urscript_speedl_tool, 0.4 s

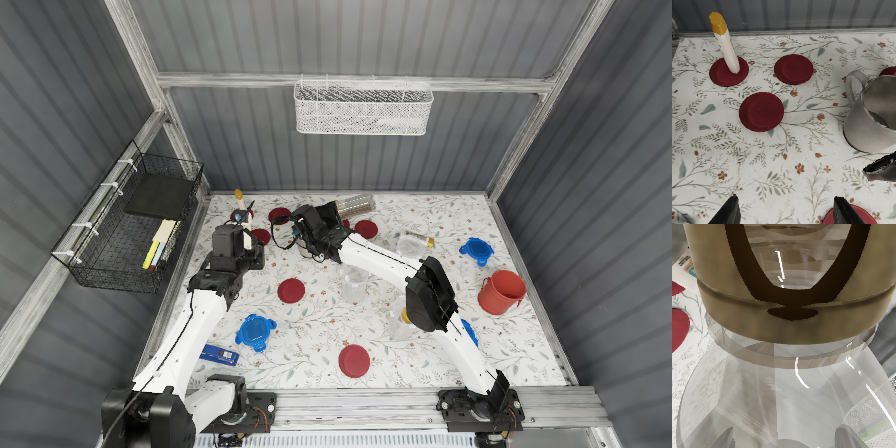R 4 701 614, 25 33 91, -33 -85 41, 52. L -223 683 476, 0 59 81, 100 0 -1, 51. Camera 893, 1 78 63, 100 -1 0

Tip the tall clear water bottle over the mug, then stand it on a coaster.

speedl(in_tool([-0.001, 0.000, 0.003, 0.00, 0.00, 0.00]), a=5) # right
rq_move(148) # right
speedl(in_tool([0.000, 0.000, 0.000, 0.00, 0.00, 0.00]), a=5) # left
rq_move(119) # left
